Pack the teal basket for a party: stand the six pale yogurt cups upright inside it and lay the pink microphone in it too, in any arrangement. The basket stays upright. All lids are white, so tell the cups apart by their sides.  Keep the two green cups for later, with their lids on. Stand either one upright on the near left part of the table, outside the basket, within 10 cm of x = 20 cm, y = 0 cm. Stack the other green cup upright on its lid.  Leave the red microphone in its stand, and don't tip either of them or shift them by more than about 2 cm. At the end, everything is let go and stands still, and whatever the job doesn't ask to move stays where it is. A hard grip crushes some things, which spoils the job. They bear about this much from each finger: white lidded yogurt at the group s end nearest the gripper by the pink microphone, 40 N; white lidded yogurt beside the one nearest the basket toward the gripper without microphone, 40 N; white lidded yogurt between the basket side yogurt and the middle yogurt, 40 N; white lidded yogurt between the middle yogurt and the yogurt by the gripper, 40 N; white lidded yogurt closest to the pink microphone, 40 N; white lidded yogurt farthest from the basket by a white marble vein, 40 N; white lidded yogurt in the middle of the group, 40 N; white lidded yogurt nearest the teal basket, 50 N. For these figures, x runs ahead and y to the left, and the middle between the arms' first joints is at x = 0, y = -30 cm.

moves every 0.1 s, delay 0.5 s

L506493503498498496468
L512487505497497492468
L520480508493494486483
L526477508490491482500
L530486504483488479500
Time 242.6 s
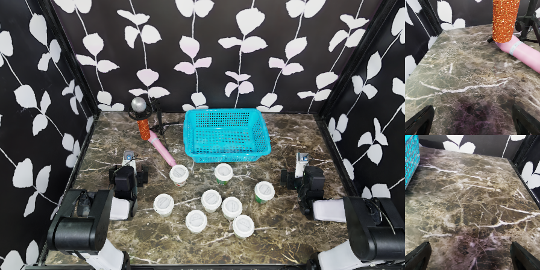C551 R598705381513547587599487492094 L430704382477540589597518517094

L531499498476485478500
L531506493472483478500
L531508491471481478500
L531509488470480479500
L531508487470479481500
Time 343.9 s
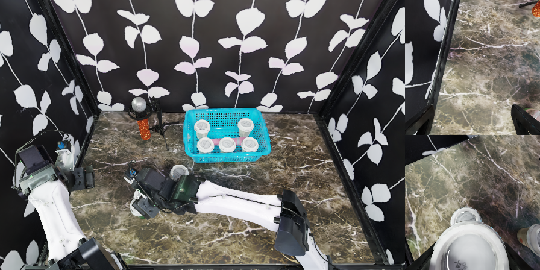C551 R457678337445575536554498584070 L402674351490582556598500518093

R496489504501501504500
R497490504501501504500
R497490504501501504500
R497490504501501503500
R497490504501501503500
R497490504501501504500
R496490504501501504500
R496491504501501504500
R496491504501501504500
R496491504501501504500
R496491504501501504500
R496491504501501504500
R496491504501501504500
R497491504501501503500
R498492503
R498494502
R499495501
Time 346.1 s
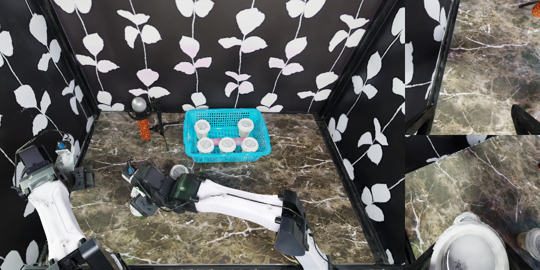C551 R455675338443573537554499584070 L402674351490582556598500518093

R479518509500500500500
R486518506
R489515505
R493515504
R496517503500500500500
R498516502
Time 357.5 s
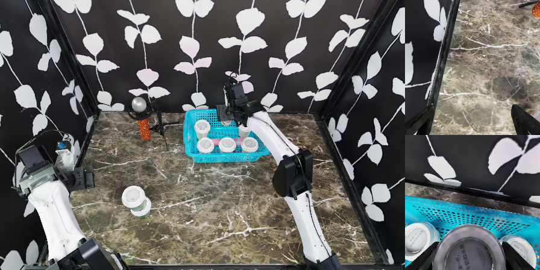C551 R530681438487568572598499518072 L402674351490582556598500518093

R498497499
R498498499
R498498499
R498498499
R498498499
R498498499
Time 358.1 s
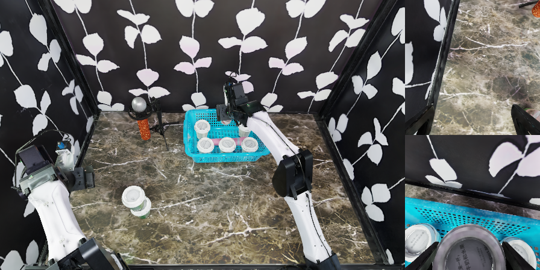C551 R529680438487568572598499519072 L402674351490582556598500518093

R498498499
R498514499494500499500
R498529499488501499500
R498544497486501498500
R501561490482501496500
R505559485482501496500
R504542489488501498500
R502527494494501500500
R502521497
R502521497
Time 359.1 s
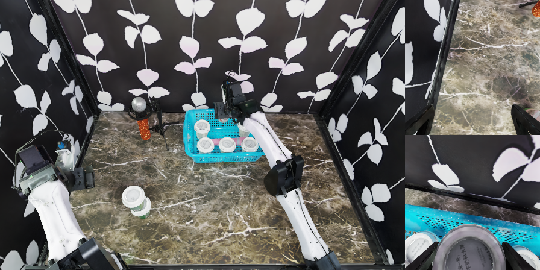C551 R527686440486570570598500519072 L402674351490582556598500518093

R502507498
R500496502503501503514
R501497501501501502514
R501493499501501502509
R502492498
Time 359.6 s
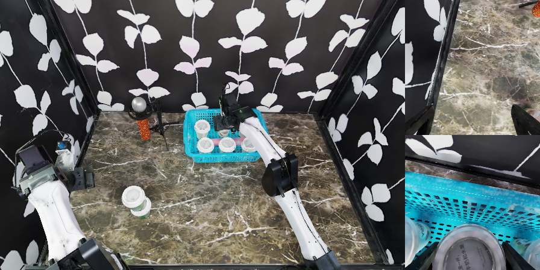C551 R528703437489579560598498520072 L402674351490582556598500518093

R503492497
R504493495
R505481493500501500500
R506468492501501500500
R506456488
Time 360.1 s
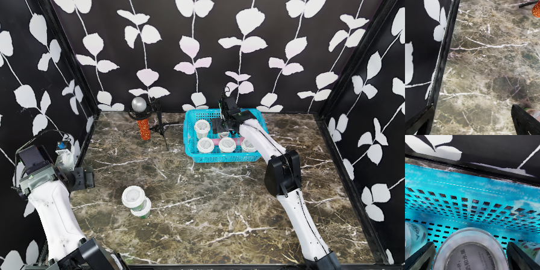C551 R527704439488577562598500520085 L402674351490582556598500518093

R507450483
R509446469500501499508
R511444455499501499508
R513446442497501498505
R512445440498501499500
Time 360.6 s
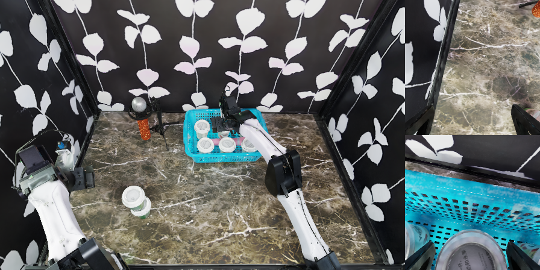C551 R527700438487576564598500520085 L402674351490582556598500518093

R512457448497502499500
R513472454495502498500
R512491469494503497500
R511506478493503496500
R510512485493503496500
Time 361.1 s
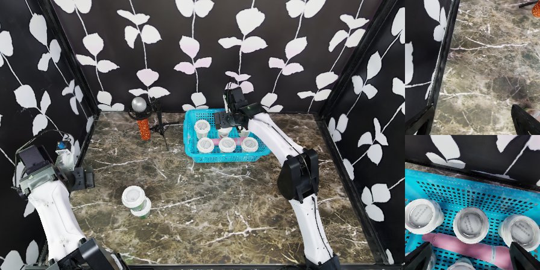C551 R530678424485575564598500522093 L402674351490582556598500518093

R509512486494503496500
R508510488495502497500
R508509488495502497500
R507508489496502497500
R507506489496502497500
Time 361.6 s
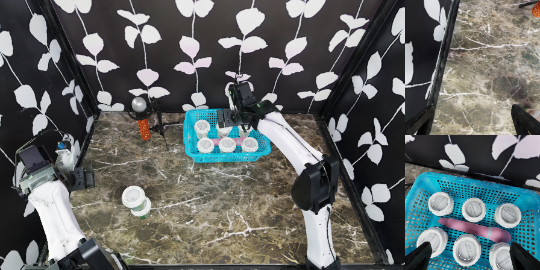C551 R531669416485575565598501521093 L402674351490582556598500518093

R507506489496502497500
R507506489496502498500
R507506489496502498500
R507506489496502498500
R507505489496502498500
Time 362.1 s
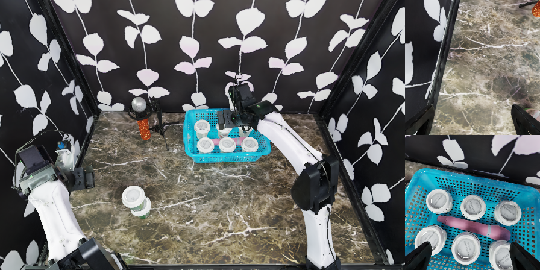C551 R531670415486576564598501521093 L402674351490582556598500518093

R507505489496502498500
R506503491497502498500
R506501492498502498500
R505501492498501498500
R505501492498501498500
R505500492
R505500492
R505500492
R505500492
R505500492
R505500492
R505500492
R505500492
R505500492
R505500492
R504500493
R503500496
R501500498
hold
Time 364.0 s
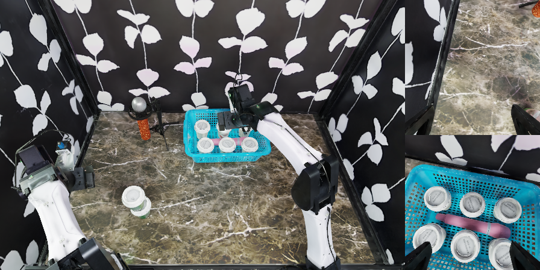C551 R532671415487577562598500520093 L402674351490582556598500518093

hold
hold
hold
hold
hold
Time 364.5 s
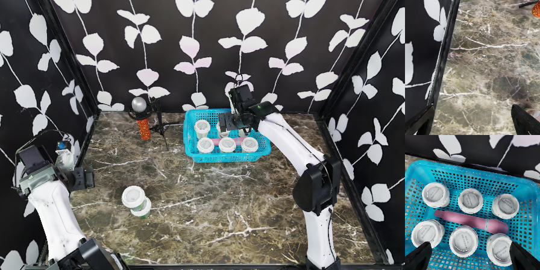C551 R533671413488578562598499520093 L402674351490582556598500518093

done
